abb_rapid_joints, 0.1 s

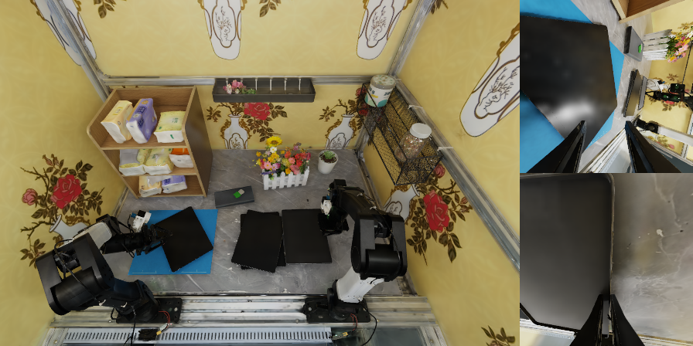R joints -5 93 56 -56 -6 -5, 256 -311 43, -4 10 -99, 0 -99 -10, 9. L joints 33 82 37 -52 53 16, 225 292 78, 38 -71 -60, 17 -58 80, 52. Camera -136 -64 882, 64 1 -77, 0 -100 -1
T_ROB_R: MoveAbsJ [-4.5,93.4,56.2,-55.9,-5.9,-4.9], vmax, fine, tool0;
T_ROB_R: g_MoveTo 9.1;
T_ROB_L: MoveAbsJ [32.5,81.9,37.2,-52.0,52.8,15.8], vmax, fine, tool0;
T_ROB_L: g_MoveTo 51.6;

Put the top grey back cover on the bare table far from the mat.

T_ROB_R: MoveAbsJ [-12.6,92.6,58.4,-58.3,-7.5,-13.9], vmax, fine, tool0;
T_ROB_R: g_MoveTo 0.0;
T_ROB_L: MoveAbsJ [23.2,79.1,36.6,-40.3,48.3,8.2], vmax, fine, tool0;
T_ROB_L: g_MoveTo 52.2;
